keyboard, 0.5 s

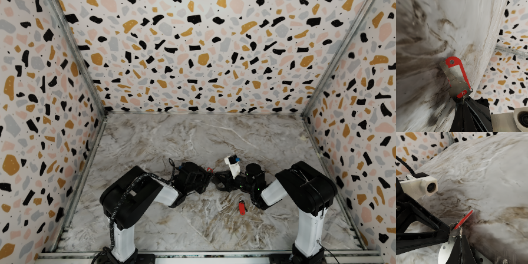R 108 840 456, -80 34 50, 60 39 70, 2. L 78 830 449, 67 48 56, 23 -86 45, 2. Camera 875, 2 77 64, 100 -2 0

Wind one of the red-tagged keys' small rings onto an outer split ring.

R> a2 f1 s2 x2 L> d1 r1 s1 x2
